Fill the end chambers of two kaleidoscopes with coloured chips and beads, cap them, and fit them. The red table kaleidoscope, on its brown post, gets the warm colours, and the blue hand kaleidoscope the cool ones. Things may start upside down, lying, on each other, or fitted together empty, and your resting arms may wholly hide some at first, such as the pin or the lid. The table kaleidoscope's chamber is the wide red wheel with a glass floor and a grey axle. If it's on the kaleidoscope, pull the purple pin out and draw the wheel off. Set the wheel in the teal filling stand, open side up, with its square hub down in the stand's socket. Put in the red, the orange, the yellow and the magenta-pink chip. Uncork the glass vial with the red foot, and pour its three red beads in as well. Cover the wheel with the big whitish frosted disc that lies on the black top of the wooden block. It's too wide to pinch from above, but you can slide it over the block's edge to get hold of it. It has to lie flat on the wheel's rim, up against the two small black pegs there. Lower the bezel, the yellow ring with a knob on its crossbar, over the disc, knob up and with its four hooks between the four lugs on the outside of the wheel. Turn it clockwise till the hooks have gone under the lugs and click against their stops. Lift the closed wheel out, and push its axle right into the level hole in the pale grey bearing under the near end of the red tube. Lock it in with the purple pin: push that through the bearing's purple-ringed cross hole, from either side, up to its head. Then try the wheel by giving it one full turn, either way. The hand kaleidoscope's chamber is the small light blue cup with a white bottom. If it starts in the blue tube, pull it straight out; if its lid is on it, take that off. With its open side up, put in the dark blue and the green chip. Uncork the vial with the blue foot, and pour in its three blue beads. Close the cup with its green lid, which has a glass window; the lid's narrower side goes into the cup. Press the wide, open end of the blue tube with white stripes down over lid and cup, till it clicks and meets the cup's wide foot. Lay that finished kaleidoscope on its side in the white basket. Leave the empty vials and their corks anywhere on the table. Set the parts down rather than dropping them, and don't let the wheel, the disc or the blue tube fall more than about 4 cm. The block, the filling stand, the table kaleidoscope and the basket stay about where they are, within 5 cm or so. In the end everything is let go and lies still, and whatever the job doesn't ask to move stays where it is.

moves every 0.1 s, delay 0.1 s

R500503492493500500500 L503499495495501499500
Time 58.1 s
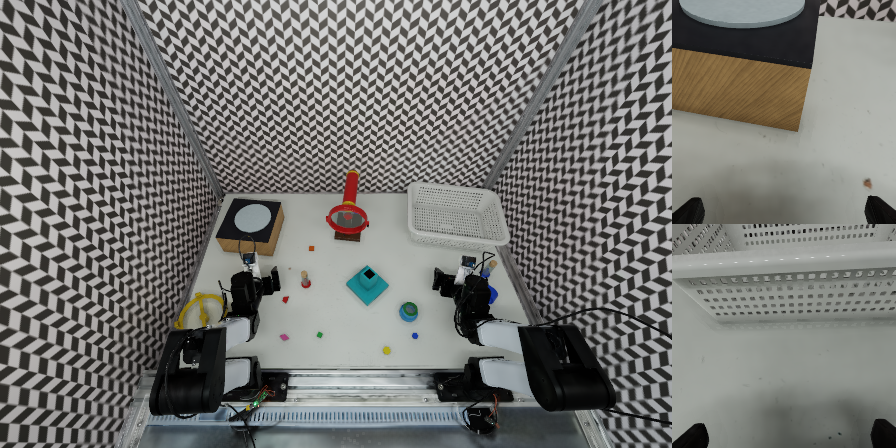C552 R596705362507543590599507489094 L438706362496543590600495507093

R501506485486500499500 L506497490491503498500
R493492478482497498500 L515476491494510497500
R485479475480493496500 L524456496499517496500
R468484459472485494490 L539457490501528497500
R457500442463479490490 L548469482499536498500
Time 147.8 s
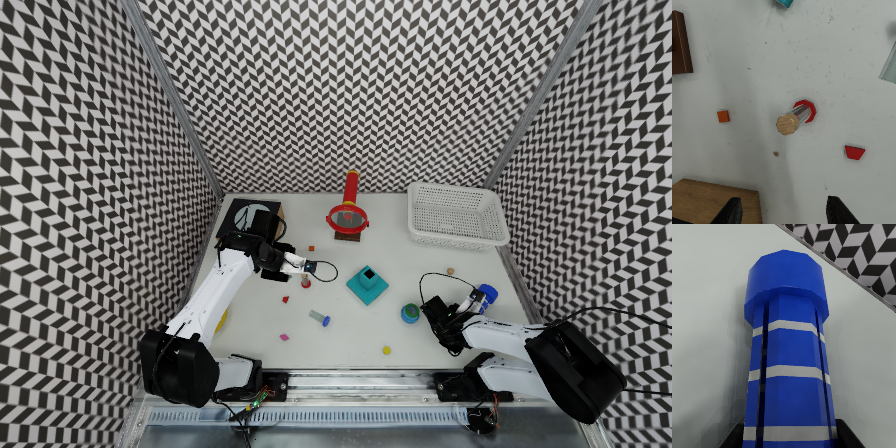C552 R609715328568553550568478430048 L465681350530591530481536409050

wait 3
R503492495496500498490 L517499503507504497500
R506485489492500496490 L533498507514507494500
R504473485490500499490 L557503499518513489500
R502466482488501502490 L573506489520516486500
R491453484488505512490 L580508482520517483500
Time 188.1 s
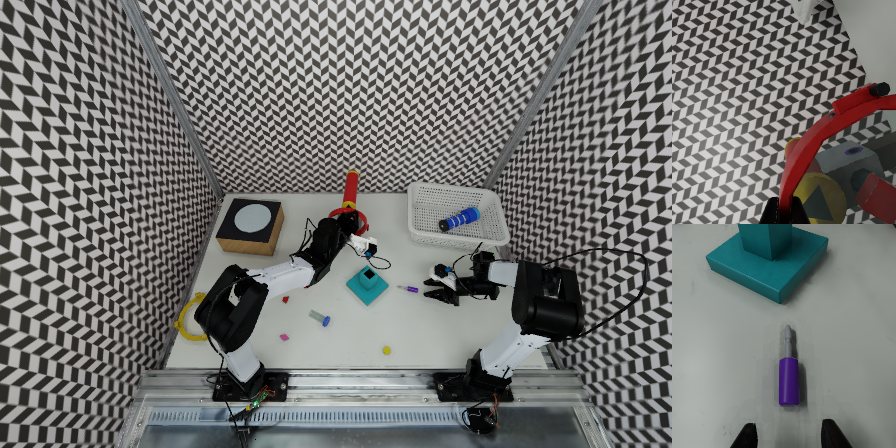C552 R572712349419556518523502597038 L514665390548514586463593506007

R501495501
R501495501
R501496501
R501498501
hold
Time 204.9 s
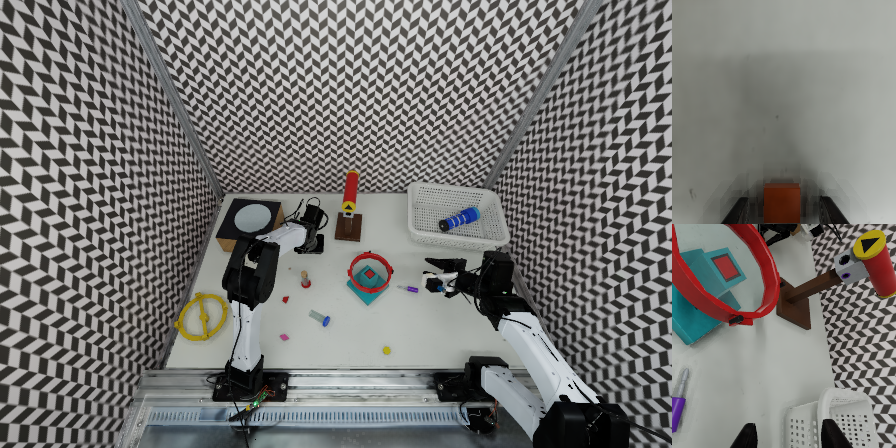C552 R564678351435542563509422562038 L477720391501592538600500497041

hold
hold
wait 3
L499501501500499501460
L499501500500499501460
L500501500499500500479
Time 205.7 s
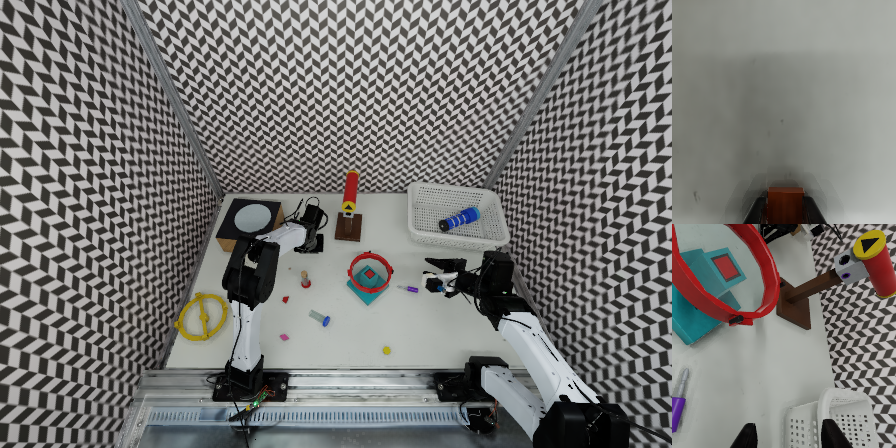C552 R564678351435542563509422562038 L476720392500592539600501499018

L502501499499500500482
L502501499499500500482
L502501499499500500482
L502501499
L502501499
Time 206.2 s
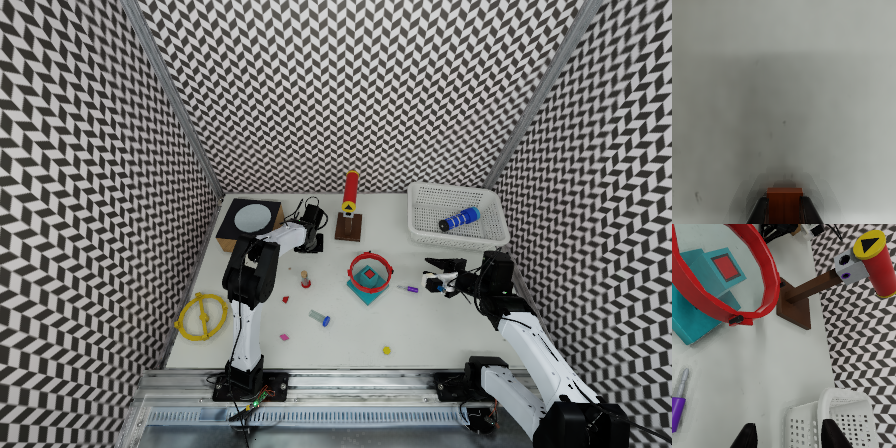C552 R564678351435542563509422562038 L476720392500592539600500500018

hold
hold
L499495494497501501490
L497489489495501501490
L502470485495502502490
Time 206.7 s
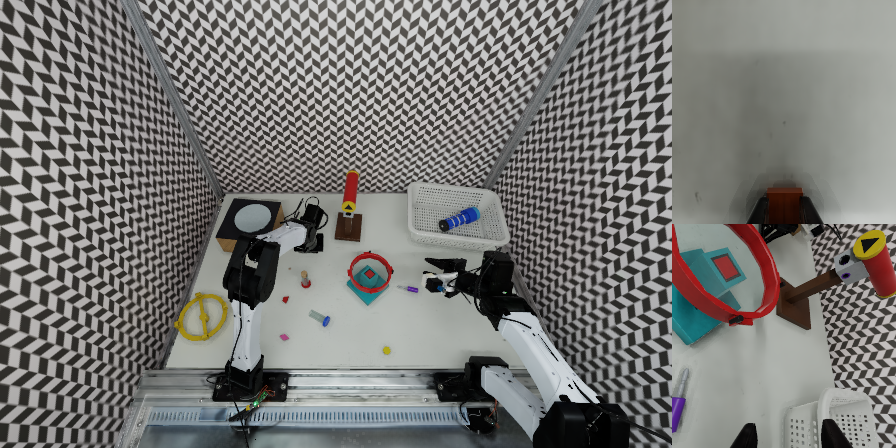C552 R564678351435542563509422562038 L476720391499593537600501500018

L509451483496504501490
L518430481499507500490
L526413480502509499490
L529402480504510498490
L529401480505510498490
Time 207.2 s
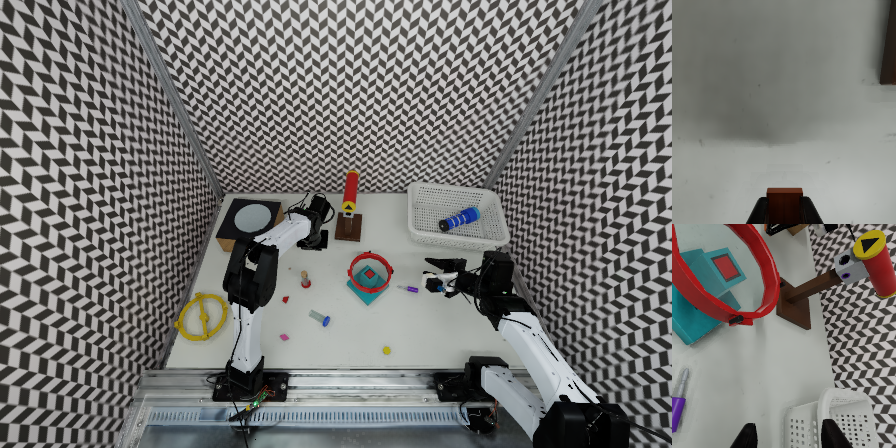C552 R564678351435542563509422562038 L482706386500595531600503493018

L532412479506510498490
L535424478506511497490
L542451469505514498490
L548471464505516498490
L553493458503518499490
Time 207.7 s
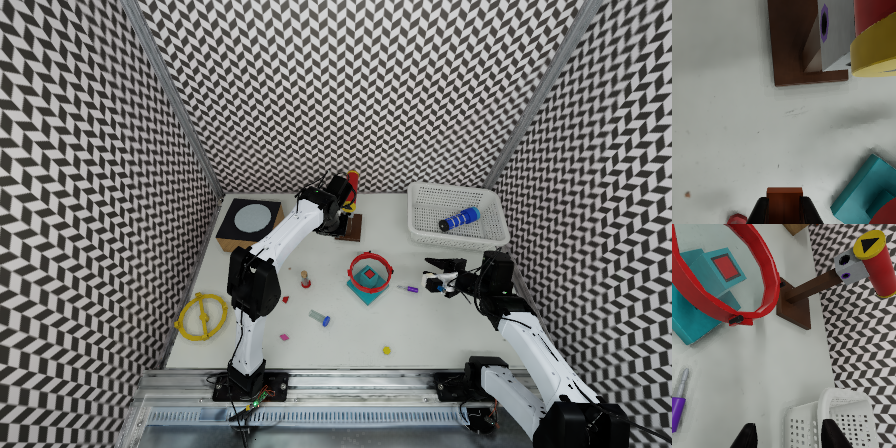C552 R564678351435542563509422562038 L501682379509593536597500476018

L556502456503519499490
L558503462505518497490
L560502467507518495490
L542510479506513495490
L524521488504509497490
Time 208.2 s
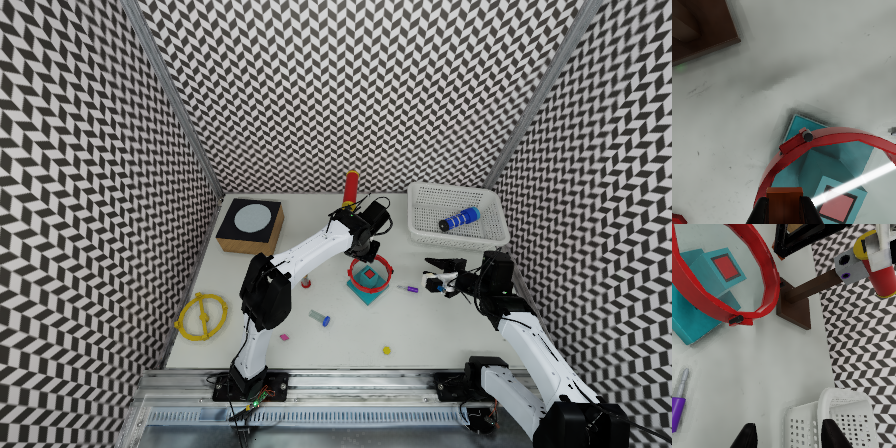C552 R564678351435542563509422562038 L522688363516593532589500454018

L508522496503504499490
L502515503503502498490
L503504505504502497490
L503499505504501497490
L500498503503501498490
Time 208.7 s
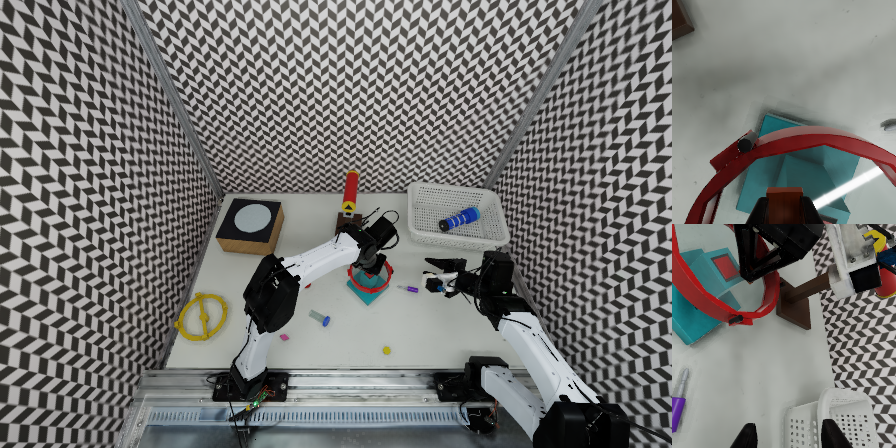C552 R564678351435542563509422562038 L526697360518593531587500450019

L498498501
L497498500502501500514
L497498500502501500508
L497498500501501500506
L496498499
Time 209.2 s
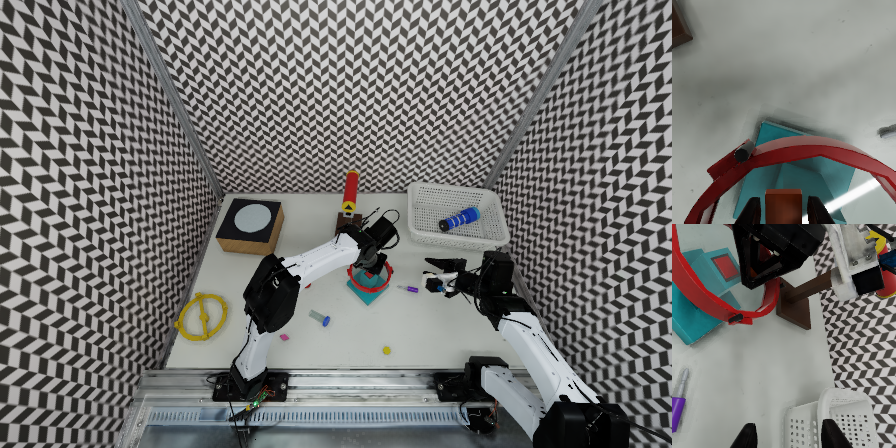C552 R564678351435542563509422562038 L527697361519593532587500450027

L496498498
L496498498
L496498499
L497498499
L497498499
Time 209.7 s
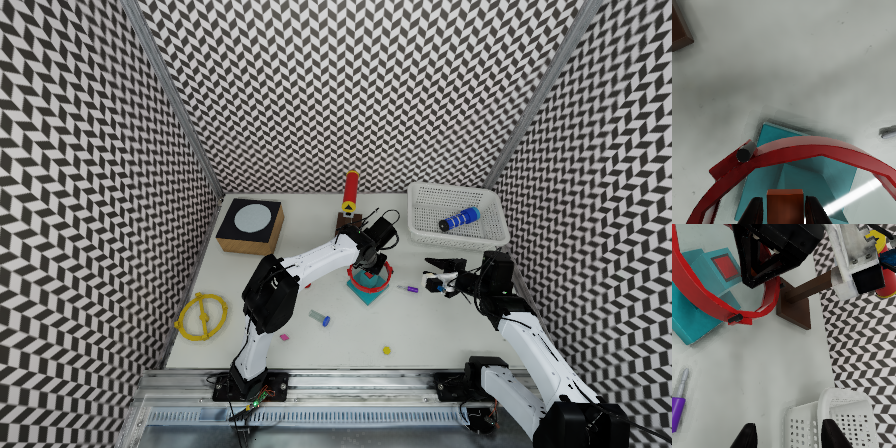C552 R564678351435542563509422562038 L527697361520592533586500449026

L497498499
L498498499
L498498499
L498498499
L498498499
L499498500
L500498500
L501498500
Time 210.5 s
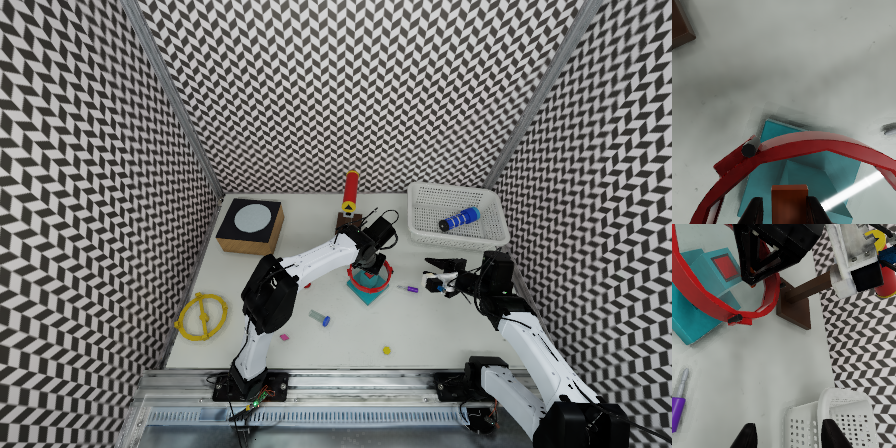C552 R564678351435542563509422562038 L526697361519593533586500449026

L501498500
L502498501
L502498501
L502498501
L502498501
L502498501
L502498501
L502498501
L501498501
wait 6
L498490499501500501500
L495481499500500503500
L480470496501490502505
L467461494503481501505
L445466484503468500511
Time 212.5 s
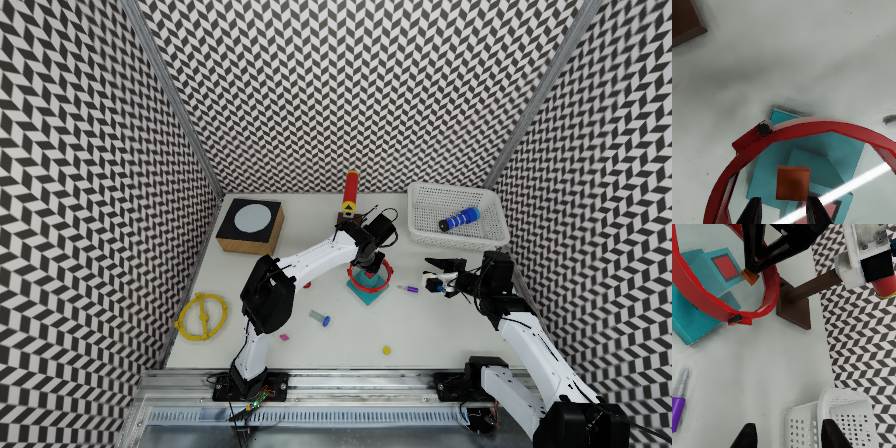C552 R564678351435542563509422562038 L522691359515593533589502454030

L429474477502459500508
L420488474500453500512
L420496477500449499508
L425506479501448498512
L427514480502448497508
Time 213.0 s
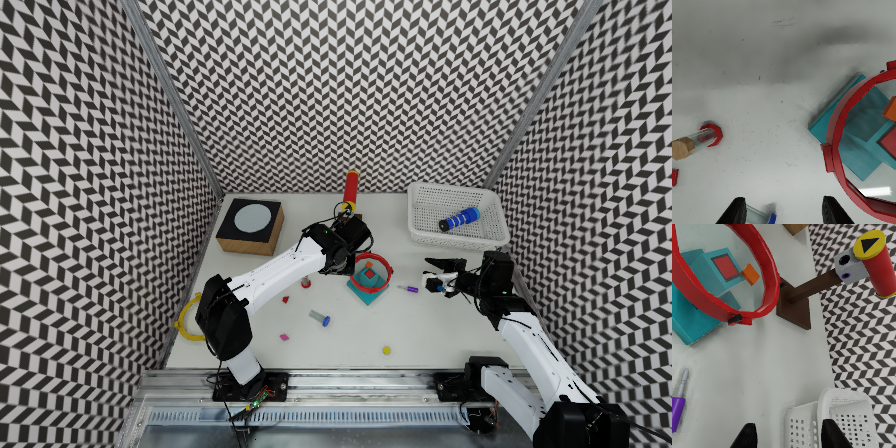C552 R564678351435542563509422562038 L498682349500593538600501498047

L432529481503451497508
L436540482503454498500
L447548485502460499500
L456549489503466499500
L467541493503473499500
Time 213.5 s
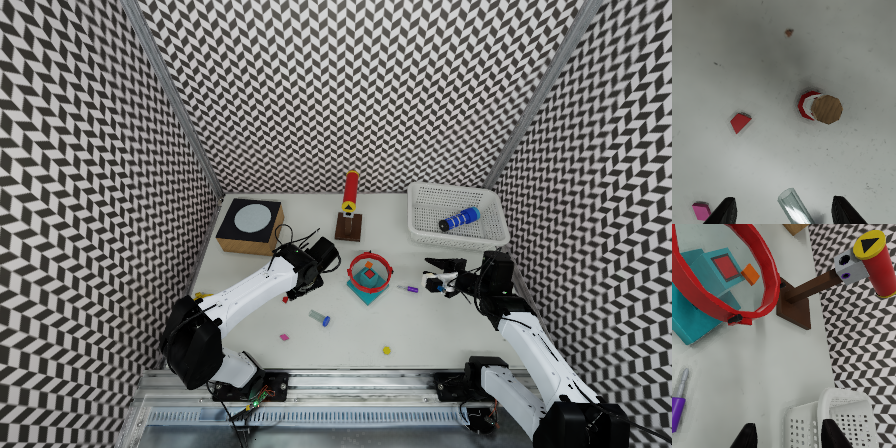C552 R564678351435542563509422562038 L471697339479593530583501555056

L473534495504479499500
L483521500504485499500
L487515501504489500500
L493508503503493501500
L495506502502496501500
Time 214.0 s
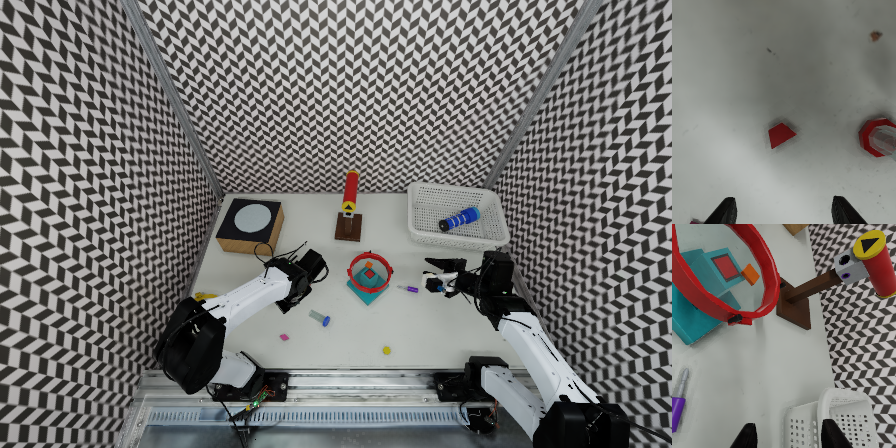C552 R564678351435542563509422562038 L464706337475593526572500569056

L496504502502497502500
L495504501501498502500
L495505500
L495505500
L495504500
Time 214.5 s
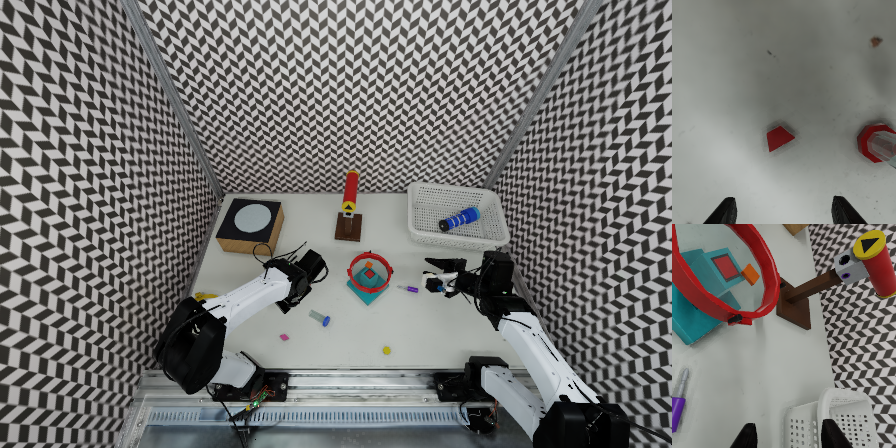C552 R564678351435542563509422562038 L464706338475593527571499571056

L497503500
L498502500
L499502499
hold
hold
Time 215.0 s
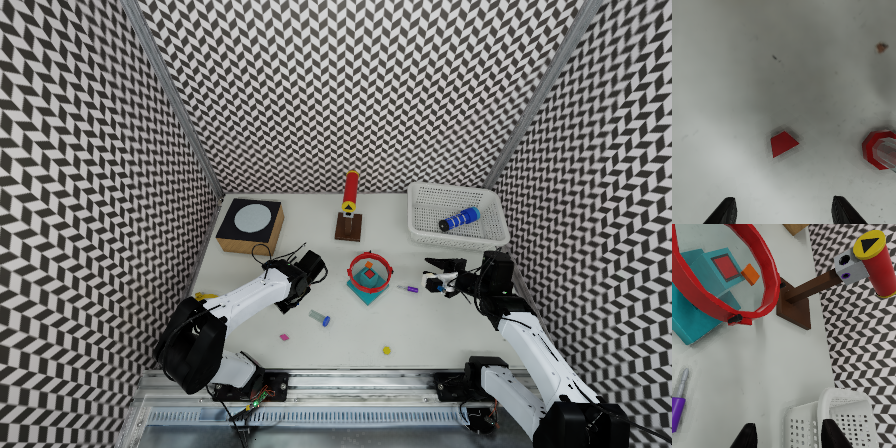C552 R564678351435542563509422562038 L463707338473592528570499571056

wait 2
L502505504501494499500
L503510509502487498500
L500516512502487498505
L497519513502488498505
L496516513503493498500
L496516509502497499500
